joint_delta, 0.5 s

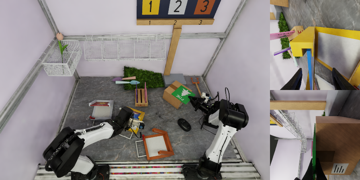R joints -22 126 45 82 -66 91, 443 -333 102, 75 66 0, 0 0 -100, 3. L joints -45 81 38 -2 -14 78, 306 94 86, 66 -26 -70, -65 28 -71, 59. Camera -117 64 877, 63 -1 -77, -1 -100 0

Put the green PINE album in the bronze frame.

R502401448453502510497 L478400503405486485501
